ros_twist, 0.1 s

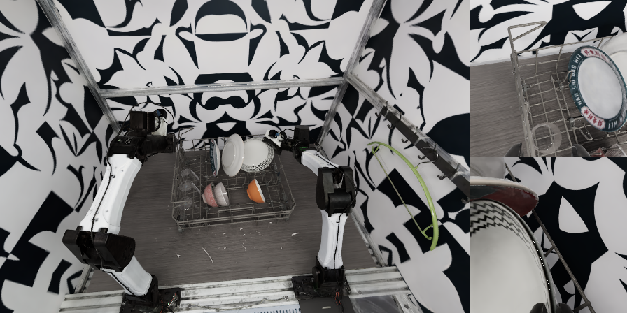R 583 -187 214, 60 77 -23, 74 -43 51, 5. L 452 216 351, 75 -21 -63, -21 -97 7, 29. Camera -125 10 862, 68 -5 -73, -8 -100 -1

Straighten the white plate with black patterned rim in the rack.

right_twist: {linear: {x: 0.006, y: 0.002, z: -0.006}, angular: {x: 0.01, y: -0.01, z: 0.03}}
right_gripper: {position: 0.000}
left_twist: {linear: {x: -0.250, y: 0.153, z: -0.010}, angular: {x: 0.04, y: -0.10, z: 0.31}}
left_gripper: {position: 0.030}
